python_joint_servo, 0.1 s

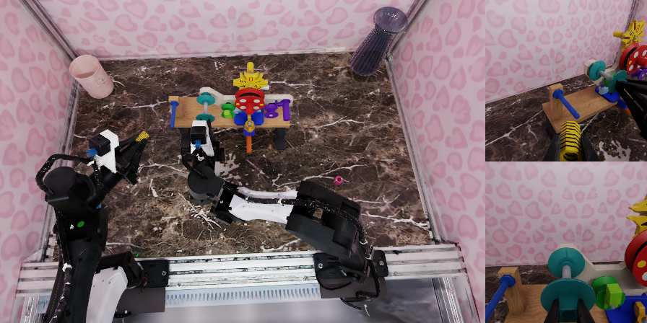R joints 66 118 70 56 68 -7, 348 77 227, 100 -4 2, -4 -100 -1, 16. L joints 10 47 23 17 43 5, 298 233 247, 82 -57 -9, -57 -82 1, 17. Camera 5 -2 879, 34 -1 -94, -4 -100 0
right.servo_j([1.145, 2.065, 1.226, 0.977, 1.195, -0.124])
right.gripper.move(0.016)
left.servo_j([0.170, 0.817, 0.400, 0.298, 0.751, 0.085])
left.gripper.move(0.017)

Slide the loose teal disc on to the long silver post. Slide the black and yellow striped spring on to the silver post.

right.servo_j([1.128, 2.069, 1.242, 0.950, 1.178, -0.114])
right.gripper.move(0.000)
left.gripper.move(0.000)
